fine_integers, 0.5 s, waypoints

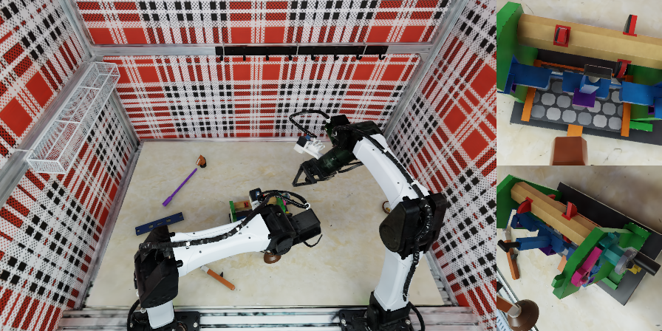R 355 -112 228, -5 63 -78, 55 -63 -54, 78. L 230 20 183, 61 15 -77, 34 -93 9, 14. Camera -121 64 886, 64 -1 -77, -1 -100 0
35512,-11179,22781,-23630,-7349,-1975,7763,23012,2042,18347,-28767,-5601,-10432,1363

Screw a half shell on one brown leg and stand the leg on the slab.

34809,-10769,23226,-23201,-7135,-1540,7890,26644,-1580,17807,-23039,-2831,-19531,0
